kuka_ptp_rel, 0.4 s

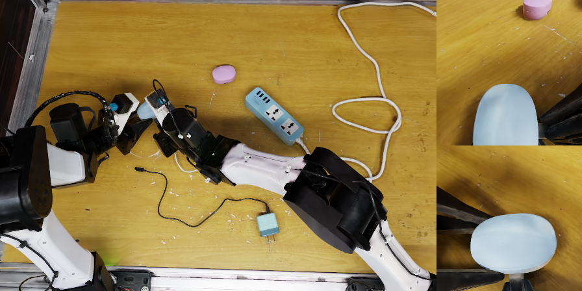R joints 56 141 93 16 8 11, 373 213 24, 58 62 -53, 69 -72 -10, 9. L joints 12 113 32 44 49 33, 385 257 22, 67 -63 -40, -70 -71 -5, 38. Camera 49 59 793, 33 2 -95, 3 -100 -1

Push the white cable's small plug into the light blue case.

R: PTP_REL {A1 0.51, A2 1.23, A3 -0.67, A4 -2.82, A5 -1.27, A6 -0.29}
R: GRIP(2.4)
L: PTP_REL {A1 0.94, A2 2.01, A3 1.01, A4 4.72, A5 -4.75, A6 0.08}
L: GRIP(33.4)
